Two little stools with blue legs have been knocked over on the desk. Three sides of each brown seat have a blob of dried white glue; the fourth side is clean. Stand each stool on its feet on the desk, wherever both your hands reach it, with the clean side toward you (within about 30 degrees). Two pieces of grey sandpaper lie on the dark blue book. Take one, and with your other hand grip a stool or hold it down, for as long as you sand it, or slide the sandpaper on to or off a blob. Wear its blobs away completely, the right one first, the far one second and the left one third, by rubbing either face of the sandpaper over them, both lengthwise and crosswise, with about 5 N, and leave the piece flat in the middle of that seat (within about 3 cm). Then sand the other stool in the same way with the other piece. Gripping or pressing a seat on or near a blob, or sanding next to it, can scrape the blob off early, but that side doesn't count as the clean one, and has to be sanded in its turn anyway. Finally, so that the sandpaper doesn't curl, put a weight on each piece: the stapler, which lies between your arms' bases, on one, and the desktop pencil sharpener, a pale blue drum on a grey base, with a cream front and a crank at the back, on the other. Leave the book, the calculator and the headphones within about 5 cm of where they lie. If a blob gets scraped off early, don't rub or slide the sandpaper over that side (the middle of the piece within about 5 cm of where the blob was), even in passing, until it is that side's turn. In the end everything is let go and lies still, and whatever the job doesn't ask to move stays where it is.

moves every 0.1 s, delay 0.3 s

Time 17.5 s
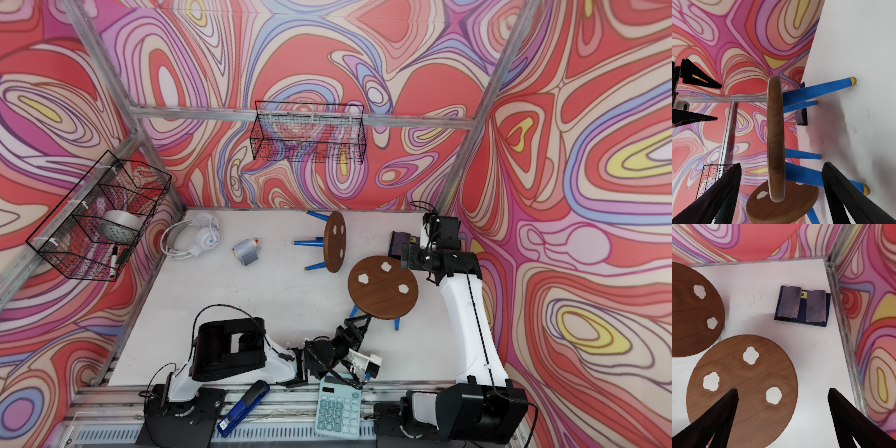C548 R564659370505578563600499493081 L526693335574507567501599490073

L466502534473486465500
L467504531474487465500
L467505530475487464500
L466506530476486463500
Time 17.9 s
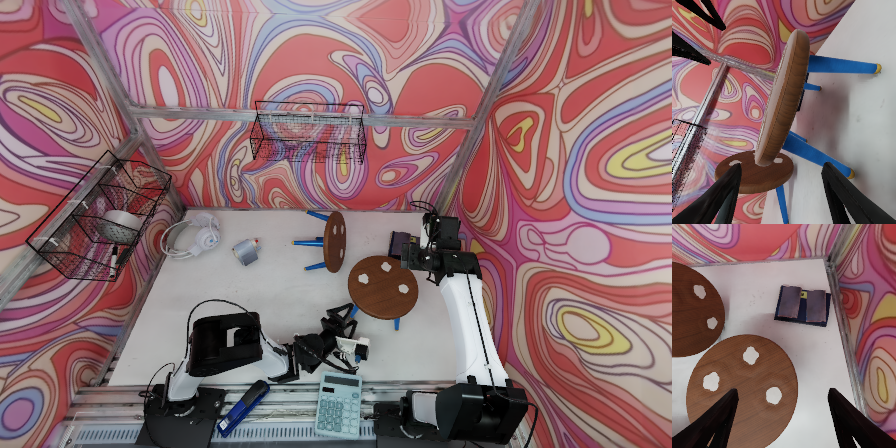C548 R564659370505578563600499493081 L516694345565506575529590467073

L468507531477486462500
L470509531478485462500
L475511533479485463500
L477515534479484465500
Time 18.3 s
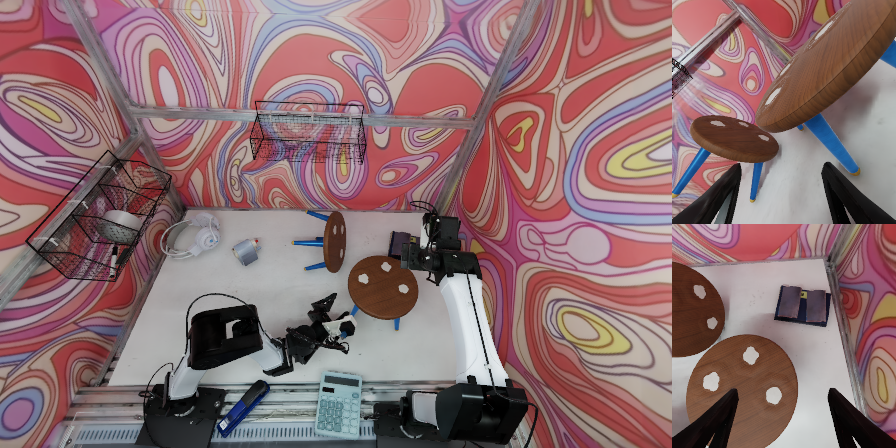C548 R564659370505578563600499493081 L507695354557506582560565453073

L483518537480484466500
L488518539481483466500
L491519538483484469500
L492522535484485473500
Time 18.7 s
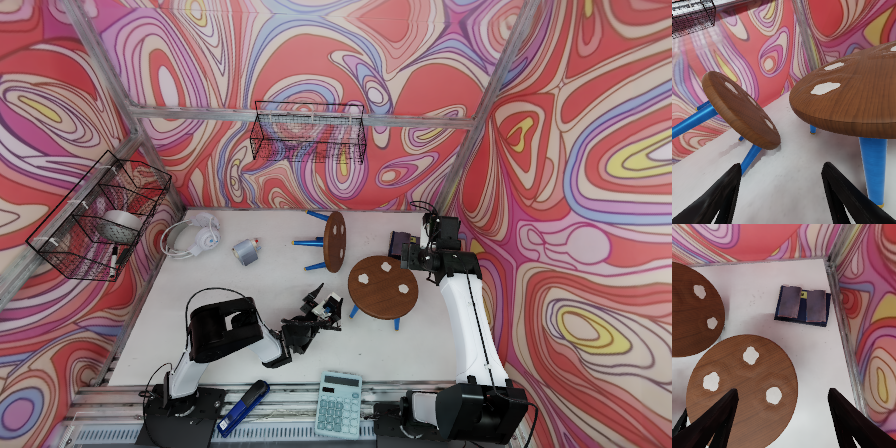C548 R564659370505578563600499493081 L500694364546504589585528455073

L493524529486487479500
L494525524488489485500
L495525520490490489500
L495525518491491492500
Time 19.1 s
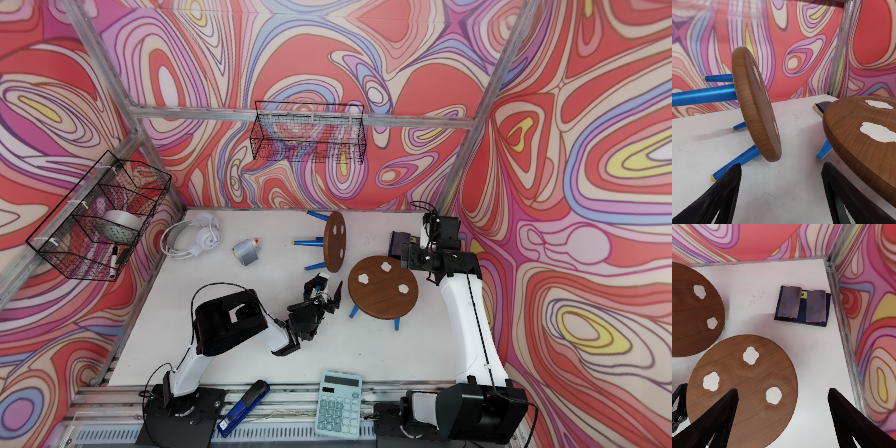C548 R564659370505578563600499493081 L500693375534503594594488467073

L494525514493493497500
L493525510495495501500
L493525507496496504500
L494524506497497505500
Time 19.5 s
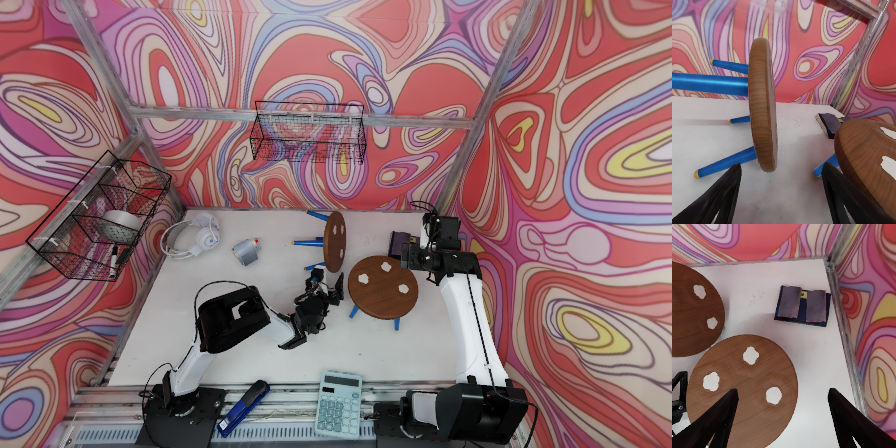C548 R564659370505578563600499493081 L500693379529504596593475472073

L494523506497497505500
L494522506497497505500
L495519505498498505500
L496510503499499503500
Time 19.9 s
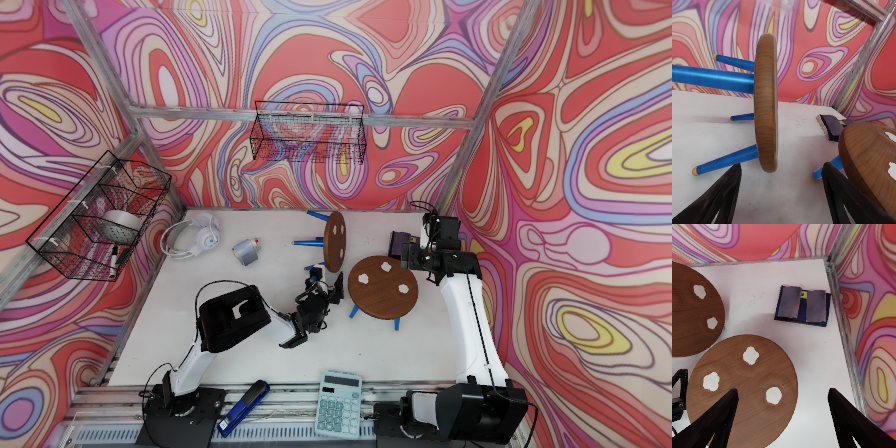C548 R564659370505578563600499493081 L500695379528505596593474474073

L499502501
hold
hold
hold
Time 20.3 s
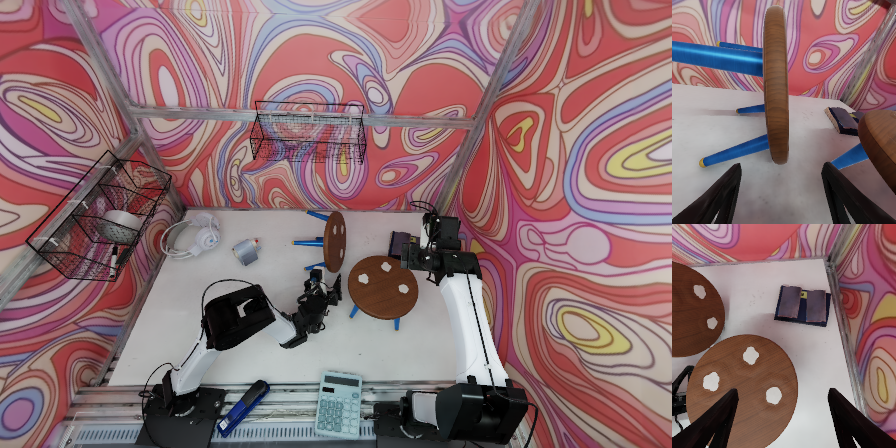C548 R564659370505578563600499493081 L498700381526508596594477476073

hold
L500497505
L501495510500502500500
L502495519
L504496522500504501500
L507498518500504501500
L509503513499505502500
L510507509498505503500
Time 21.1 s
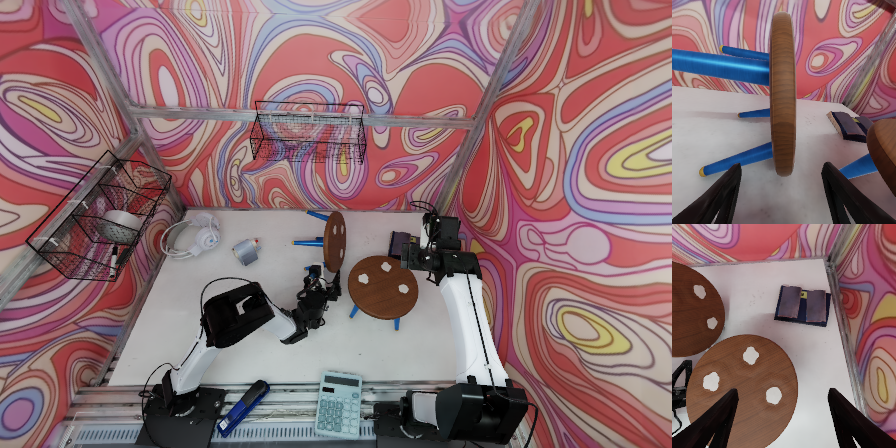C548 R564659370505578563600499493081 L497697386524507597594475478073

L509507508498505504500
L507505508499504503500
L507505507499504503500
L507505507499504502500
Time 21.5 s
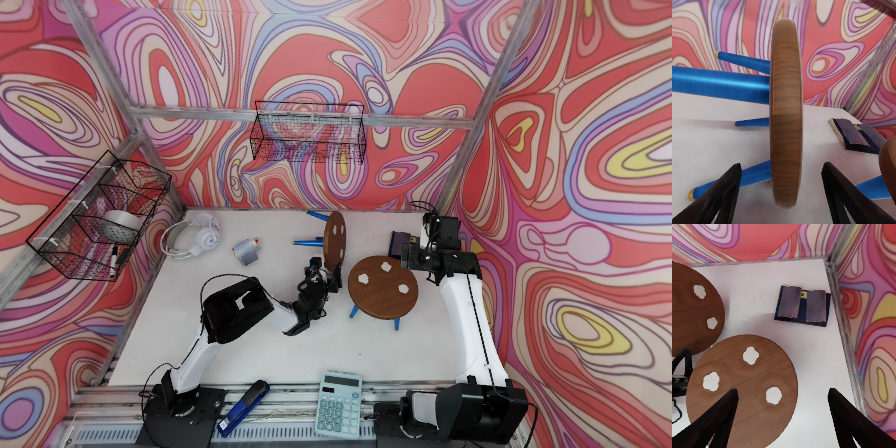C548 R564659370505578563600499493081 L499697391526507596594475477073

L507505507499504502500
L506505507499503502500
L506505504499503502500
L505505501499503502500
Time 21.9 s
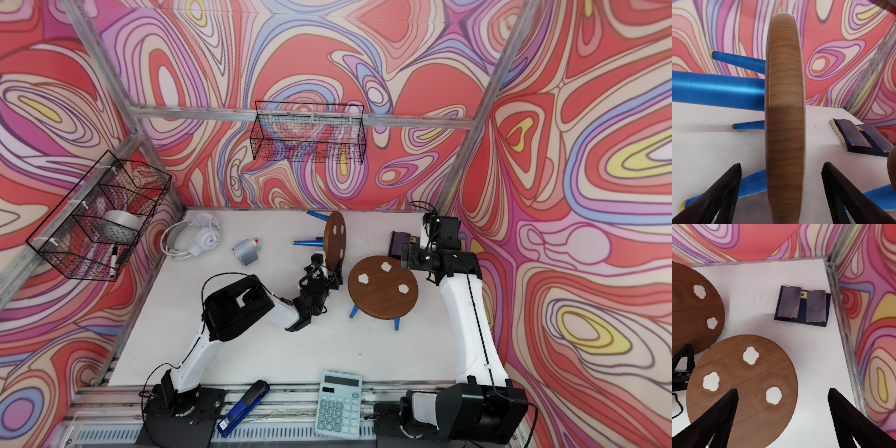C548 R564659370505578563600499493081 L499697394526507596594475476073

L505505499499503502500
L504504499500503502500
L504504499500503502500
L504503499500503502500
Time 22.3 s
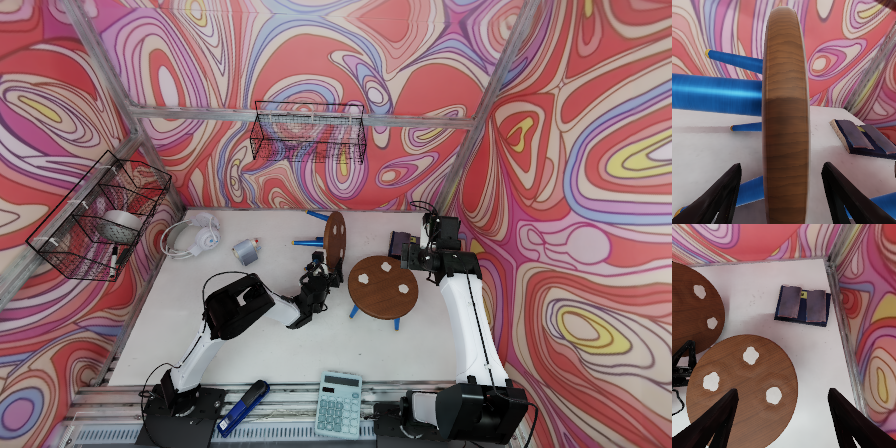C548 R564659370505578563600499493081 L500697395526508596594475476073

L503502499
L502501499
hold
hold
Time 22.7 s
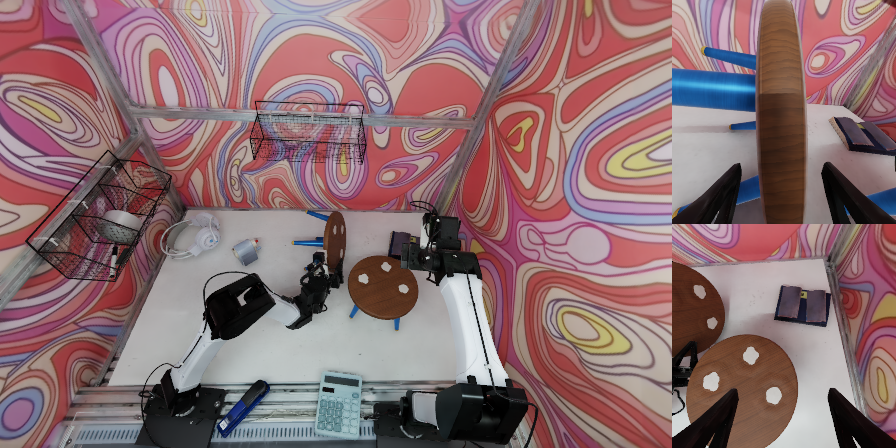C548 R564659370505578563600499493081 L501698395528508596594477474073

hold
hold
hold
L500500500500500499460
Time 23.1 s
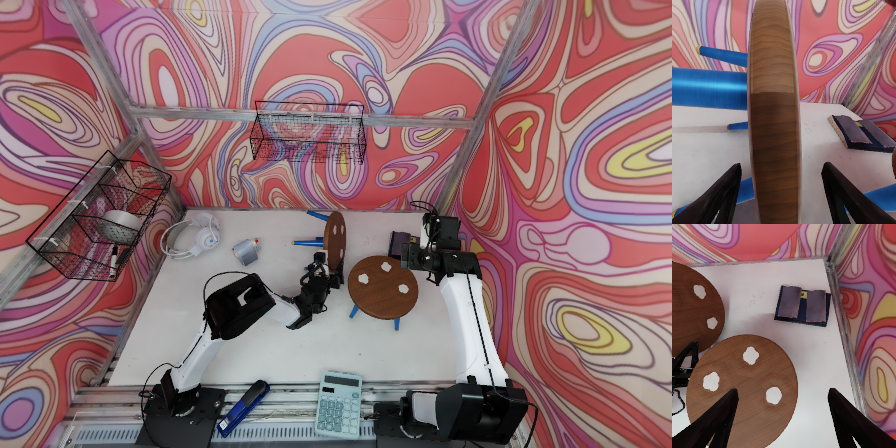C548 R564659370505578563600499493081 L501698395529509595594477473073

L500500500500500499460
L500499500500500499460
L500499500500500499466
L500499500500499499476
L501498499500500500481
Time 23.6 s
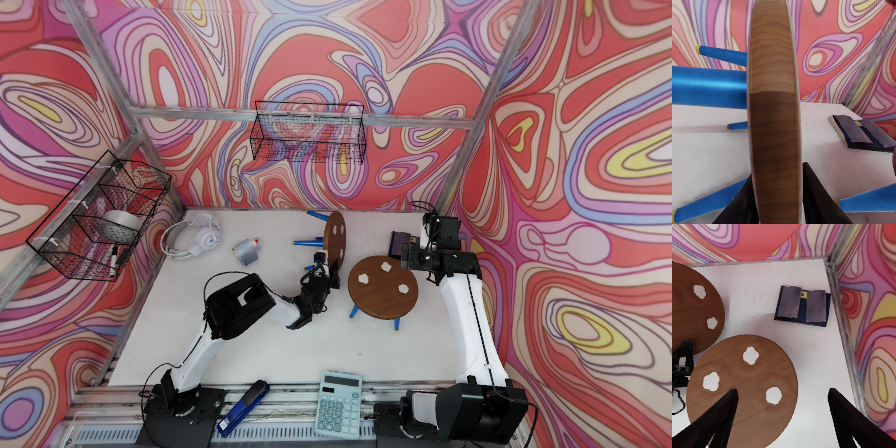C548 R564659370505578563600499493081 L501698395529509595594477473024

L501498499500500500481
L501498499501500501481
L502493500501500498490
L502487500502500495490
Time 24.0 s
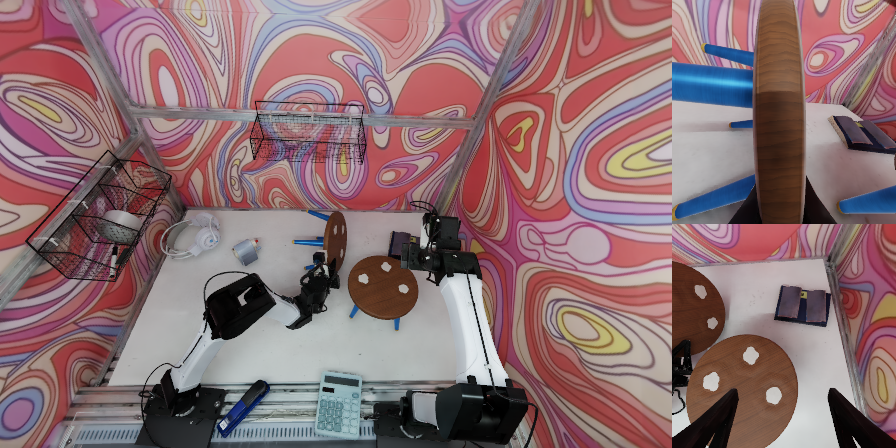C548 R564659370505578563600499493081 L501698395528509595594476474020

L503475501502500489490
L504464501502500483490
L503455500502500476490
L503446499501500469490
L501443496500499462490
L499442494499499458490
L496444490499498456490
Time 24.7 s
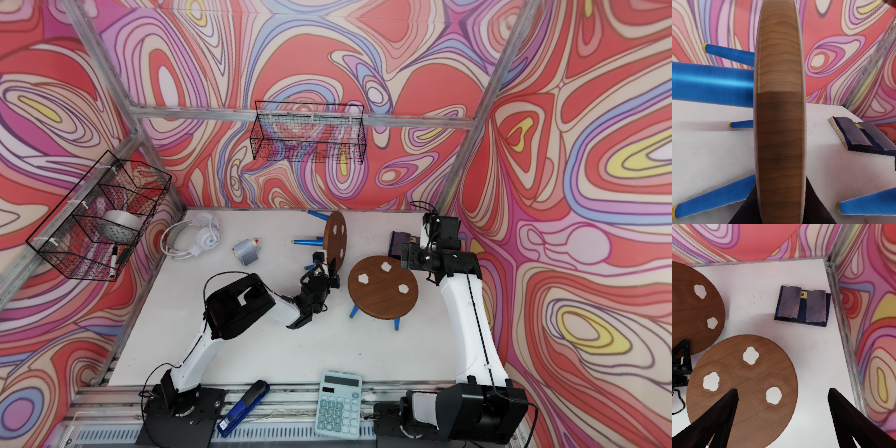C548 R564659370505578563600499493081 L500698395528509596593472476020

L494446486499498456490
L490449481499496455490
L487452477499495456490
L485454473500494457490
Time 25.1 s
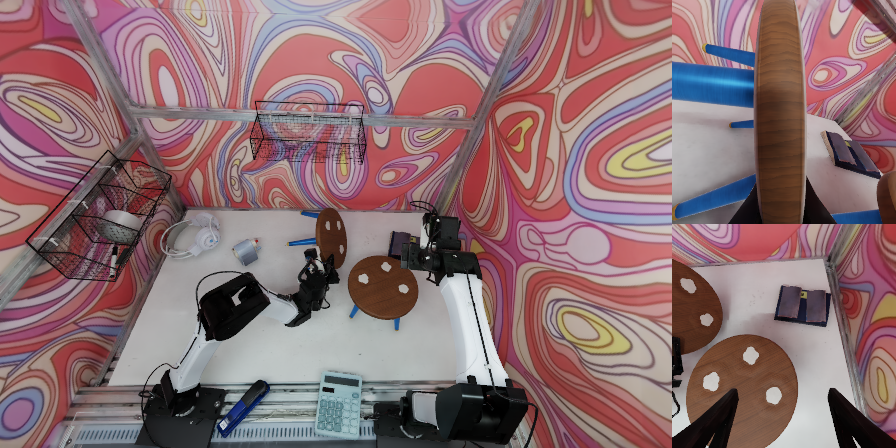C548 R564659370505578563600499493081 L498693395525508597585451482020

L482456471500494458490
L480455471501493459490
L478453472501493460490
L478451474502492460490
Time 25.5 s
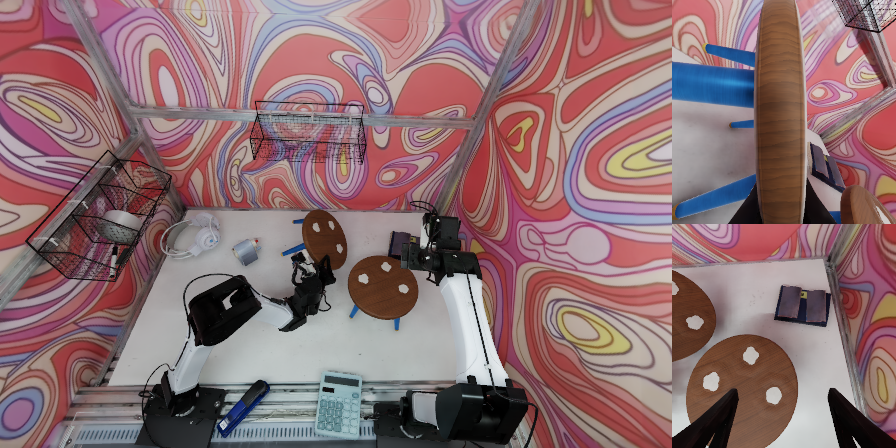C548 R564659370505578563600499493081 L493690387520507598566426491020

L477449475504492460490
L477450476505491459490
L476450476506491459490
L475451476507491457490
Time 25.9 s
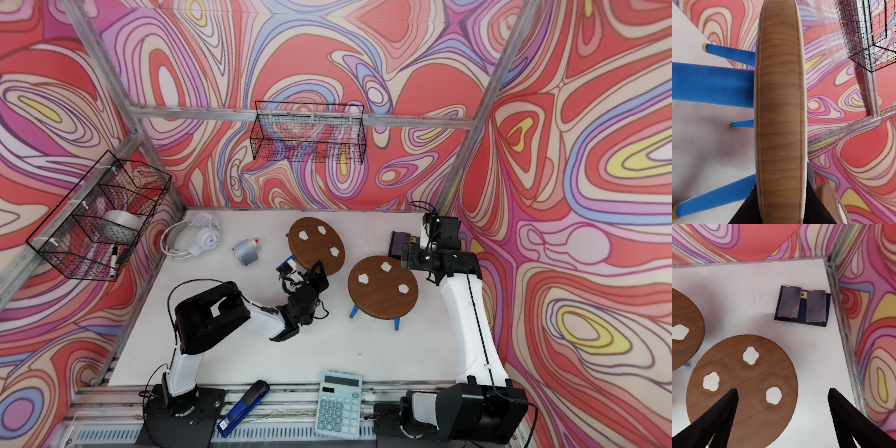C548 R564659370505578563600499493081 L488688381517508598549413498020

L474452476508490456490
L474454475509491456490
L475455474510492455490
L480467480510494464490
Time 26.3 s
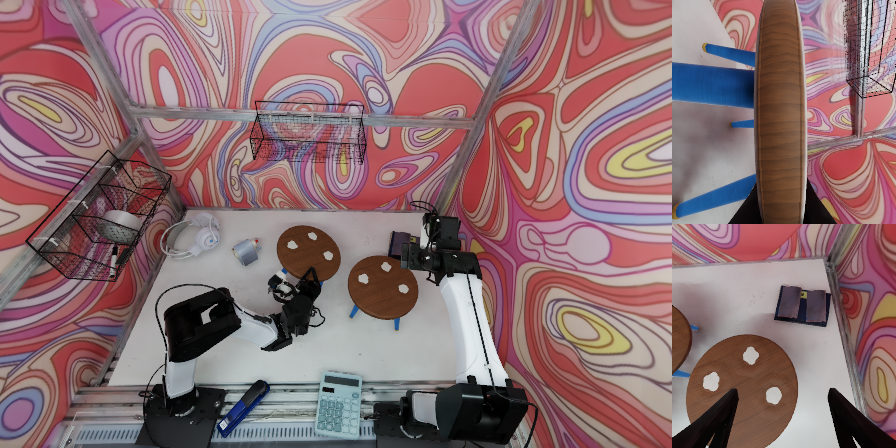C548 R564659370505578563600499493081 L482689372511507599526404504020

L486475487509495472490
L491481493508496478490
L494479496508496480490
L495484496506497484490
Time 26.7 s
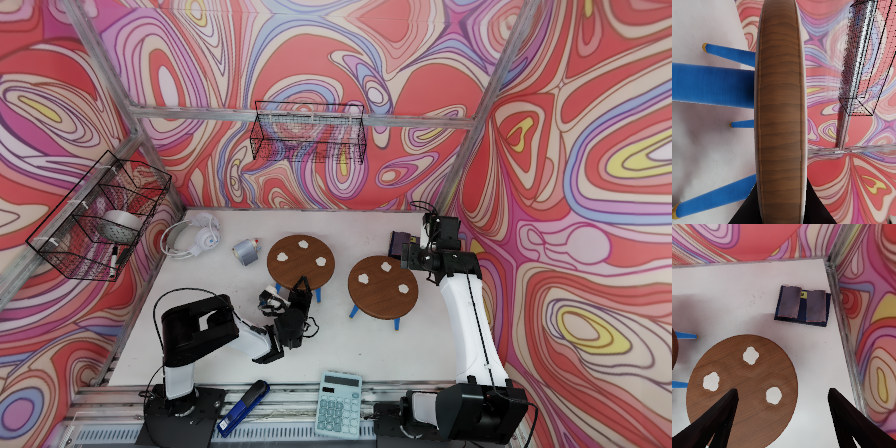C548 R564659370505578563600499493081 L478691367509505599512401504020

L496487497505497488490
L496491497504498490490
L496493497503498492490
L497495497503499494490
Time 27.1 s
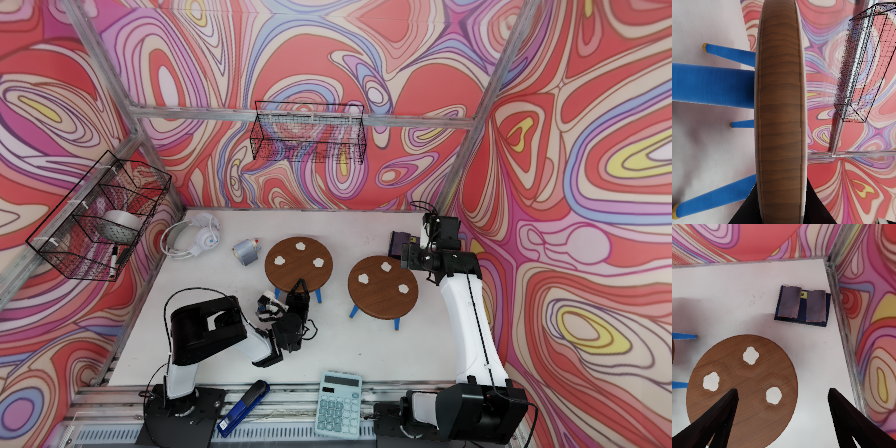C548 R564659370505578563600499493081 L477692366507503600505400503020

L497497497502499496490
L497499497502499497490
L497501497501499499490
L498503497
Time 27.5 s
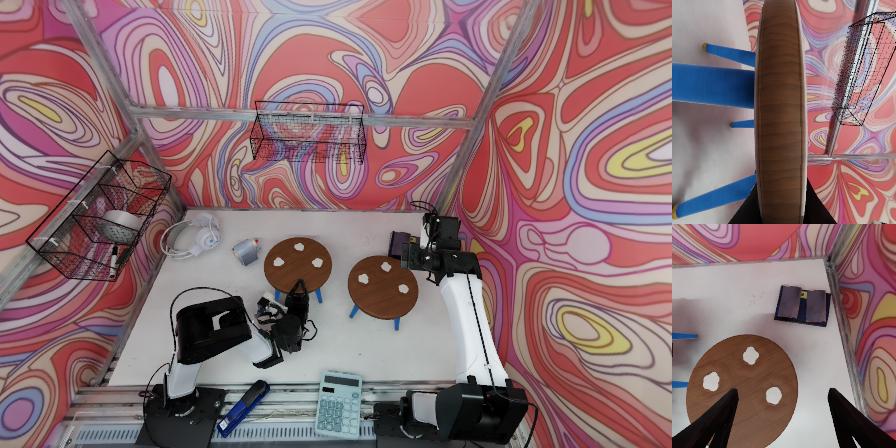C548 R564659370505578563600499493081 L477693366506502600502400501020

L498502497
L498501497
L498500498
L499500498
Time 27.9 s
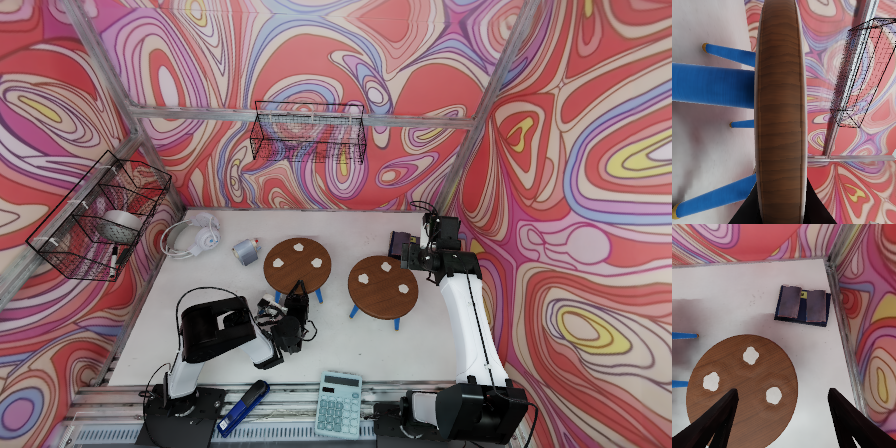C548 R564659370505578563600499493081 L476694366505500600499400501020

L499500498
L498500498
L499500498
L499500498
L499500498
L499500498
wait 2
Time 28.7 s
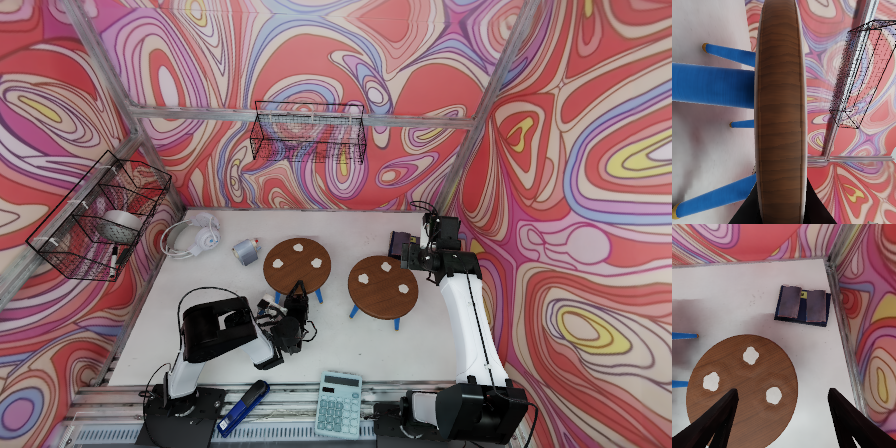C548 R564659370505578563600499493081 L476694366505500600499400500020

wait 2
R503505505500501500500 L500502500
R507510511501502500500 L499503500
R513519520502502501500 L499503500
R517526527502503501500 L499503500
R522535536503503501500 L500503500
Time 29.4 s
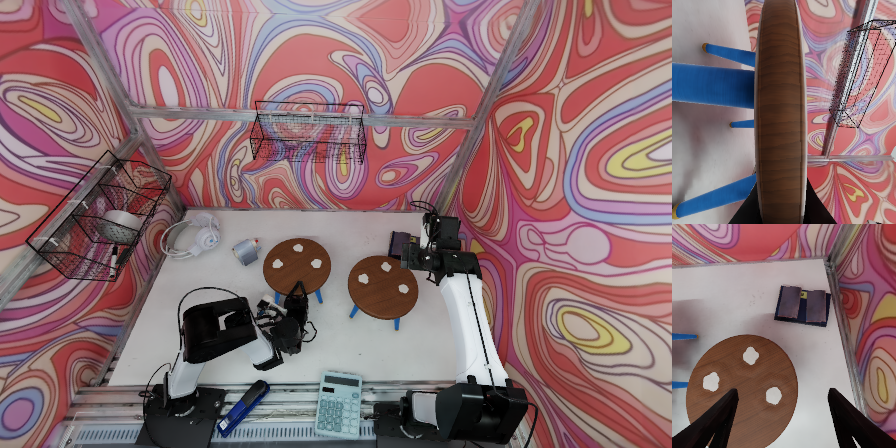C548 R565659371506577563600499492081 L476694366505500600500400500020

R524539545505502501500 L500503500
R527542552507501500500 L500503500
R529542556509501500500 L500503500
R529540558511500499500 L500503500
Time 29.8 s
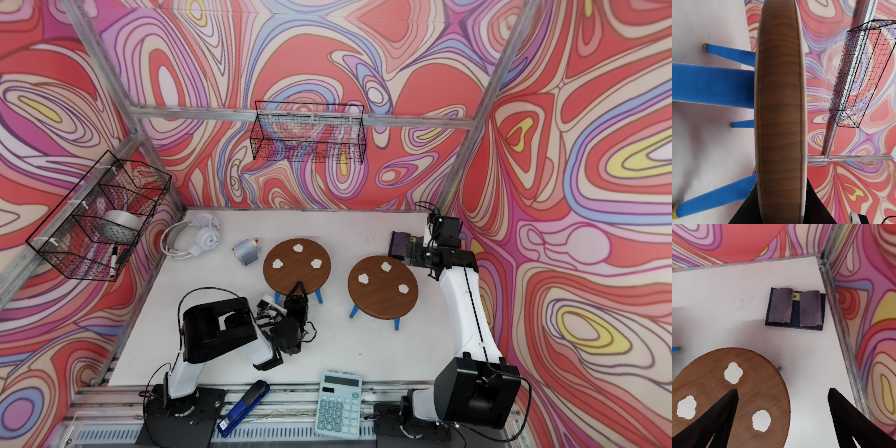C548 R573670380508578563599500486081 L476694366505500600500400500020

R530539559512499499500 L500503500
R530538559512498499500 L500502500
R530536560512498499500 L500502501
R527526557512498498500 L500502501
